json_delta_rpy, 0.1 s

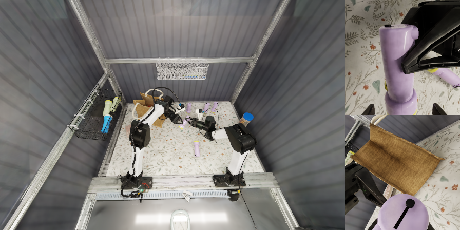R 413 -62 144, 56 82 -11, 43 -40 -81, 36. L 391 0 156, -7 -69 -72, -84 -35 41, 55. Camera -133 62 875, 63 0 -77, -2 -100 -1

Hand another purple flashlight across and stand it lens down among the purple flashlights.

{"right": {"position": {"x": 16.2, "y": -13.1, "z": -2.1}, "rotation": {"roll": -5.4, "pitch": -2.0, "yaw": -2.7}, "grip": 0.21}, "left": {"position": {"x": -6.8, "y": 18.7, "z": 3.3}, "rotation": {"roll": 1.6, "pitch": -2.9, "yaw": 1.5}}}
